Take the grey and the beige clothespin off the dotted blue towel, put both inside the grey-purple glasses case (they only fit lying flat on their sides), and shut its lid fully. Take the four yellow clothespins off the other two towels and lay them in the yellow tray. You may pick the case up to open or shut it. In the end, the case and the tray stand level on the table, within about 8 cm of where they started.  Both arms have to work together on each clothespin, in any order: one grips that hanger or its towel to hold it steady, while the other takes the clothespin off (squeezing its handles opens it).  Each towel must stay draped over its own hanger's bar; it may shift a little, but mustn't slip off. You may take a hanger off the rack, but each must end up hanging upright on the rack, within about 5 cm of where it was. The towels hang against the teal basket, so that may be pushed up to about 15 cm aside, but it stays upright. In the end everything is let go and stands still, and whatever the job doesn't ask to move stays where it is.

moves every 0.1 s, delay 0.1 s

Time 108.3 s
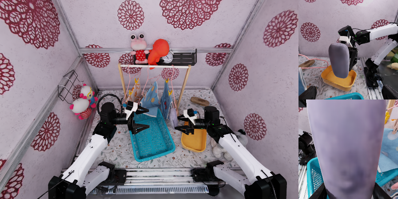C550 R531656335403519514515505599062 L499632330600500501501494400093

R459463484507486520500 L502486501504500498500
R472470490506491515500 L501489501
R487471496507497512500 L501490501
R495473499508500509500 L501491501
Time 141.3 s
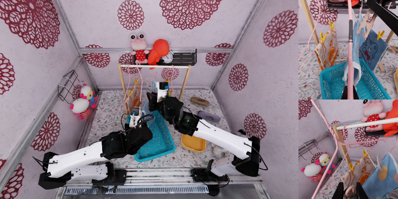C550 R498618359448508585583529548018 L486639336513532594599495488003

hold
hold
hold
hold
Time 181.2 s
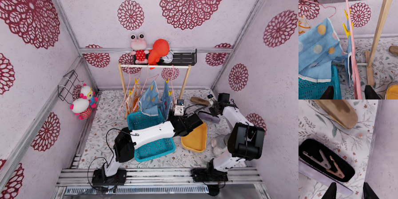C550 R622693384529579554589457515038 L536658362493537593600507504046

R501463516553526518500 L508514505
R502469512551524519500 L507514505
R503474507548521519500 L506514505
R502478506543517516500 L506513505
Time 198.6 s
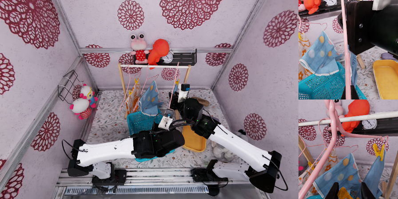C550 R531626367471512595595516526031 L520635331527533590595508469003

R502507499497504500500
R502507499497503500500
R502507499497503499500
R502506499498502499500
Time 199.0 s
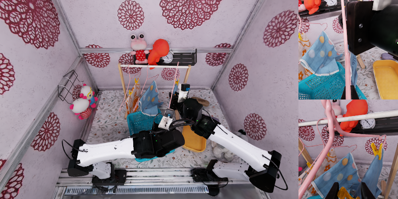C550 R531626367473513596595517524031 L520635331527533590595508469003

R502506499498502499495
R502506498498501499495
R501506497499500499492
R500504496499499499492
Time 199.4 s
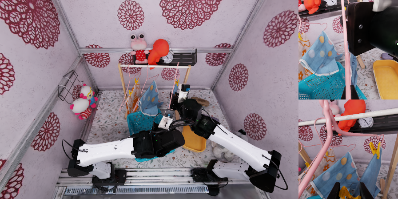C550 R532627366475514596596518522027 L520635331527533590595508469003

R500504497499499498492
R500503497500499499492
R500503497500499499492
R499503497500498499492
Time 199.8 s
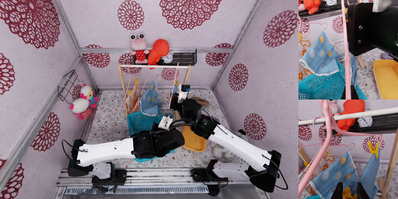C550 R532627366476514596596517521020 L520636331527533590595508469003

R499503497500498499492
R499503497500498499495
R499503497500498499506
R499503498
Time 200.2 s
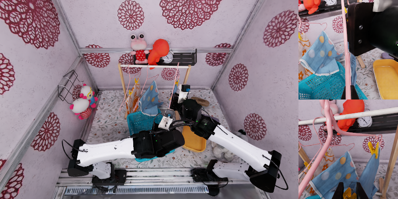C550 R532627366476514596596517521018 L520636331527534590594509468003

R499502499
R499502500
hold
hold
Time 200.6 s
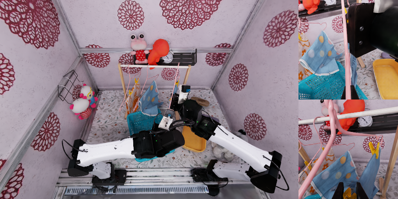C550 R532627365476514596596517522018 L520636331527534590594509468003

hold
hold
R493501498500490498500 L501499500499499494498
R488500495502481497500 L503498500497499490498
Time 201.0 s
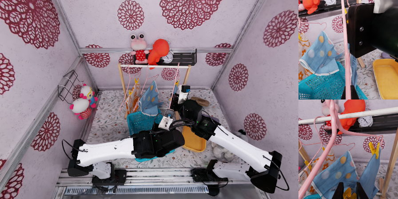C550 R532627365475514596596516523018 L520636331527534590594509468003

R492499496502480496500 L503498500496499486498
R500496498502484497500 L503496500496500483498
R501493499501489498500 L501496499496500484498
R502490498501493499500 L498496499495501485498
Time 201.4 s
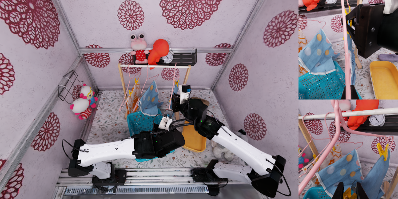C550 R531628365460515591592513538018 L521637331529533590595501469003

R502484496501496499500 L496495499496501488498
R503480496 L496495499496501490498
R505473496 L496494500497500493498
R507469497502501502500 L497495500498500495498
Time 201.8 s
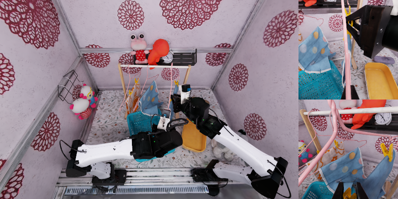C550 R531628364456517588590511543018 L521637331532533589595492469003

R508464497504502503500 L496496500498501496498
R509461498505502504500 L496497500498501497498
R508468500504503503500 L497497500498501497498
R507475501503502503500 L498500499
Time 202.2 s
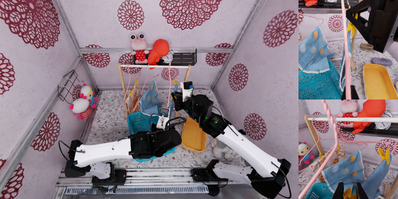C550 R532621363455516588589512544018 L521636331533532589594488469003

R506482502503502502500 L500502499
R505486502502503502500 L501503499
R505486502503503502500 L500503499
R505485502503503503500 L500502500
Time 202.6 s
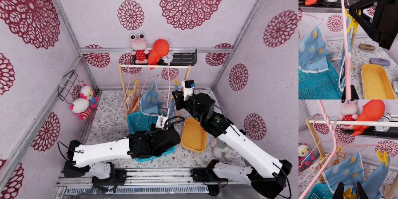C550 R532620362455516588589512544018 L521635331534532588594486469003

R503486502503502503500 L499502500
R503489502502502502500
R503493502
R502498503
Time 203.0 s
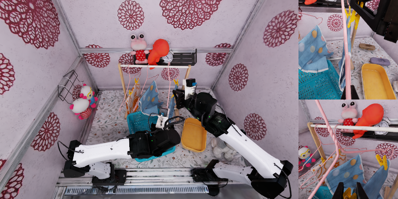C550 R532616362455513588589512544018 L521636331534533588594486469003

R501501502
R500501502
hold
hold
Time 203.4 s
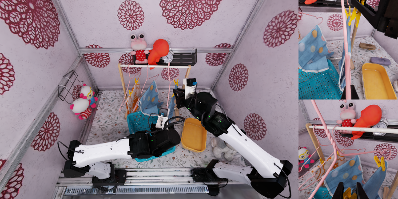C550 R533616363456513589590512543018 L521636331534533588594487469003

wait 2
R508505491498497499500
R516510483496495497500
R531514471495494496500
R539520462493492494500
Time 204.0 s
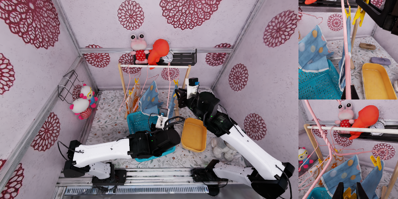C550 R538615361456513589590513542018 L521636331534533588594487469003

R536535459489489489500
R528549459484486484500
R523567461478484479500 L496501500502499507498
R524578461474484477500 L492502500504497514498
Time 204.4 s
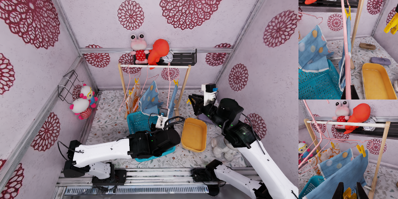C550 R552618351455519587589509544018 L520636331534533588594487469003

R529581462472489478500 L493500499506497518498
R532580461470493481500 L496496499507497518498
R531578464468500485500 L502494498507498515498
R530578467467506488500 L504494498506499513498
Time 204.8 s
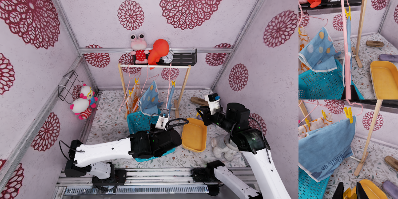C550 R565635344461545580590502543018 L518637331527534590596500471003

R522577470465512492500 L503495499504499509498
R519575473465518494500 L503495499503499506498
R512570478466523496500 L502496499503499504498
R505568482467527498500 L503496499503500503498
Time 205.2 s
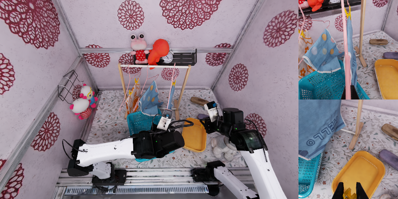C550 R572654338474569568595506531018 L518636330524534591596508471003

R502565486467530498500 L504497500503500502498
R502562487468534498500 L504497500503500502498
R501558491471534498500 L504497500
R499556493473533498500 L504497500
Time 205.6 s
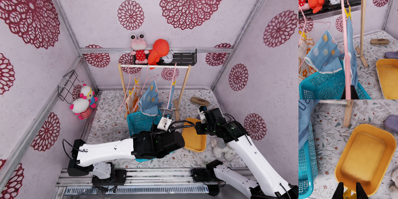C550 R569672337489587547599510505018 L518636330524534591595511471003

R501556496477529497500 L503497500
R501558498481525497500 L501496500
R503559499486518497500 L501497500
R502556501490513498500
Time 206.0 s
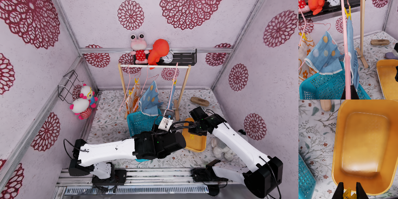C550 R568689339501596527597506476018 L519635330523532592595511472003

R505554499493508498500
R508555497493505497500
R509547494494503497500
R508538495496502498500
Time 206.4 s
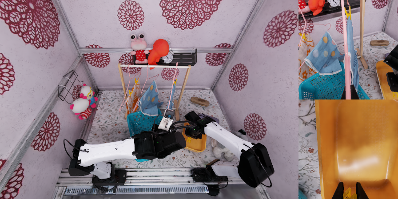C550 R569708340505598519595501468018 L519635330524532592595511472003

R507529493496501498500
R508526490495501498500
R508520487494500497500
R507514486494500497500
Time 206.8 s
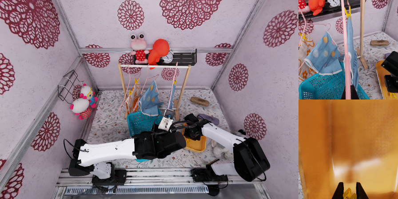C550 R570714341506598520594501466018 L519635330524532592595511472003

R506509486494500497500
R506509485494500497500
R507509484493500497500
R507508484493500497500
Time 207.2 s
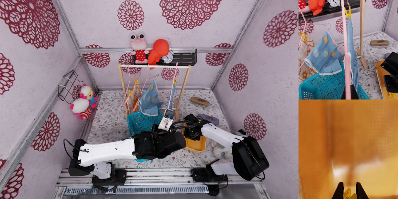C550 R569715341505598520594502466018 L519635330524532592595511472003

R507507484494500497500
R506506487495500498500
R504503491496500498500
R501500496
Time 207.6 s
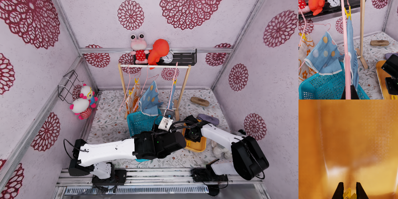C550 R571716338507598516594499466018 L519635330524532592595511472003

hold
hold
R499499503
R499499503
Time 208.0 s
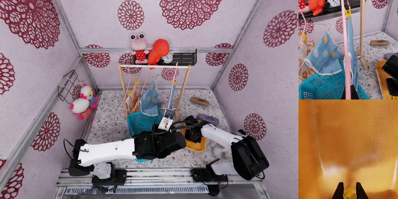C550 R571717337508599514594497466018 L519635330524532592595511472003

R499498503
R499498503
R499498503
R499498503
R499498503
R499498503501500501514
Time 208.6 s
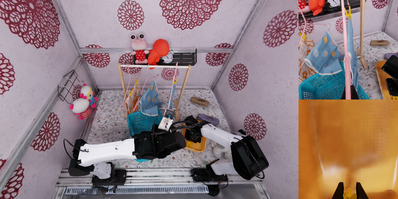C550 R571717337508599514594497466018 L519635330524532592595511472003

R499499502
R500500501501499500510
hold
R500500500500499500507
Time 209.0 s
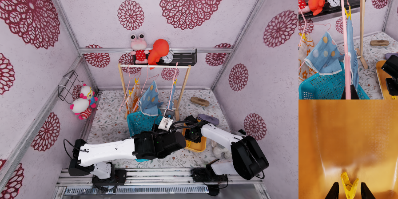C550 R571717337508599514594497466032 L519635330524532592595511472003

R500500500500500500506
R504492488496500498500
R508483476491501496500
R506462478494499497500
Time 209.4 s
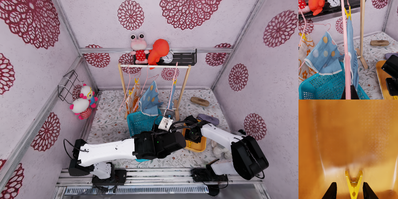C550 R572715336509599512594496466037 L519635330524532592595511472003

R502445483497497498500
R497435491504491500500
R496434493507486500500
R498443491511478500500
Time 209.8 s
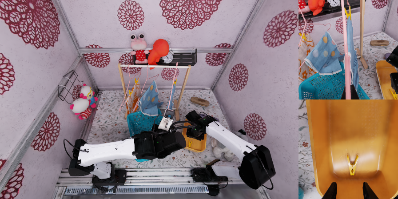C550 R570698336506598518595499470037 L519635330524532592595511472003

R499449491513472501500
R500454491517466501500
R498454493520462503500
R494453495523460504500
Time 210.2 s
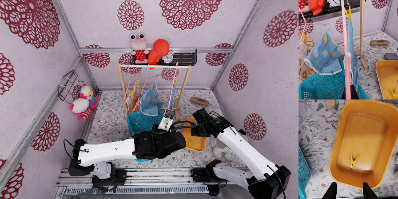C550 R570681334497593535600505495037 L519635330524532592595511472003

R492451498524460506500
R491446506528465506500
R491441514531469507500
R491435527534478506500
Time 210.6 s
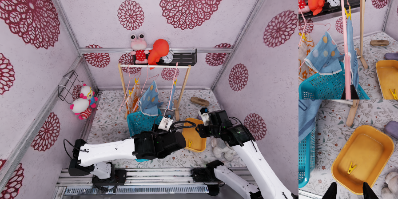C550 R572666334481582554597506525037 L519635330524532592595511472003

R491430536536486507500
R488429545536494508500
R487429551536502509500
R483432555534508511500
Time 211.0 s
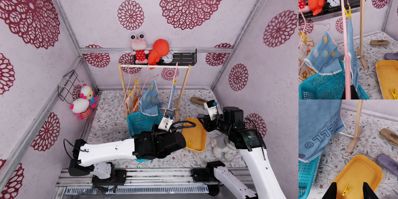C550 R572649343472561574594502534037 L519635330524532592595511472003

R481433558532513514500
R479437558529516516500
R481440557528519517500
R481446552525519516500
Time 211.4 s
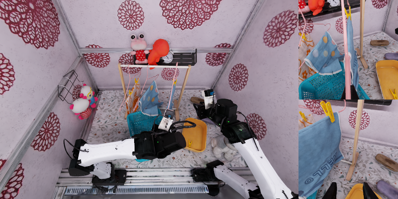C550 R565637359475541588596502527037 L519635330524532592595511472003

R481450546522518515500
R471456538518513512507
R461465532514508510507
R460475522511504508507
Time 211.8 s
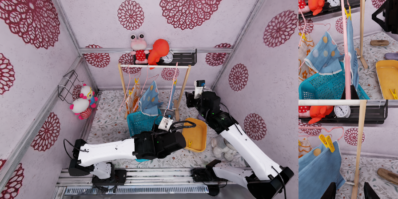C550 R555630373484528595599506515041 L519635330524532592595511472003

R466481516508502507500
R482482509507502506500
R492480505507502506500
R498481503506501506500
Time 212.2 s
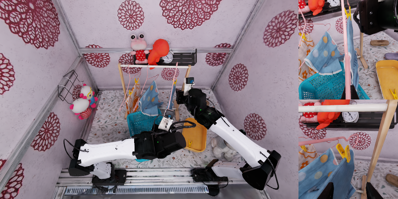C550 R544630378485525596599506514046 L519635330524532592595511472003

R498482502506500506500
R497483501505500505500
R497484501505500505500
R497487501504500504500
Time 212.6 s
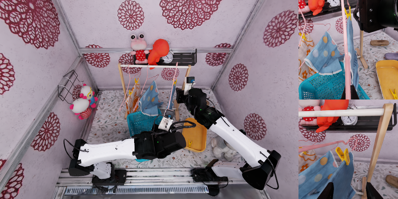C550 R545628378486523596599508513046 L519635330524532592595511472003

R497492501503499503500
R498497500
hold
R499502500
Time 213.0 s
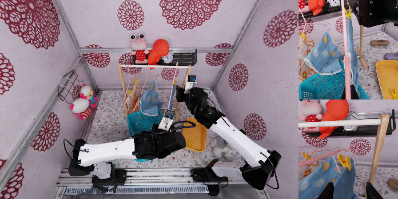C550 R544624378485518597599511513046 L519635330524532592595511472003

R499503500
R499503500
R499503500
R499503500
R499503500
R500502500
R500502500
R500503500
R500502500
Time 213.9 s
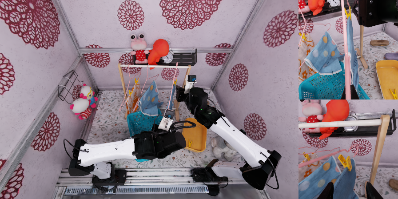C550 R544624378485518597598511514046 L519635330524532592595511472003

R500503500
R499504507499504497500
R498505515499507495500
R491506524499508494500
R486503528500508494500
R489499527501506495500
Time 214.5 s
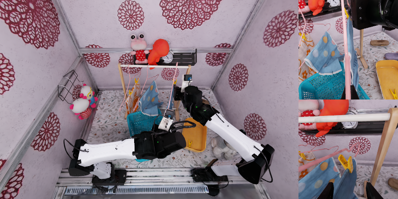C550 R540629385489522597599507509046 L519635330524532592595511472003

R493496525502505497500
R500494524503504498500
R502494525503503499500
R504496524503503499500
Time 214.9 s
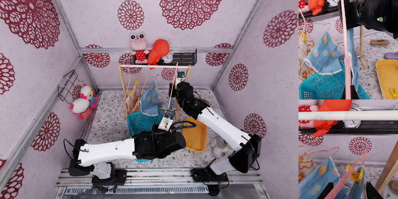C550 R537630392492523597600505507046 L519635330524533592595511471003

R504498523502503499500
R501497515
R501496509
R501495504
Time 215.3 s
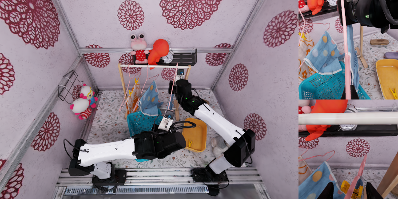C550 R538631397495523597600505504046 L519636330524533591595511471003

R501494503
R501494503
R501494503
R501495502
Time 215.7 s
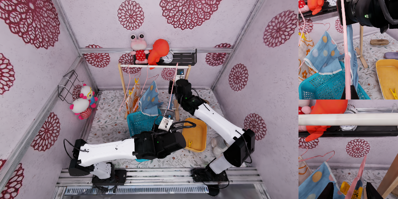C550 R538631397495522597600504504046 L519635330524533591595511471003

R501497501
hold
hold
hold
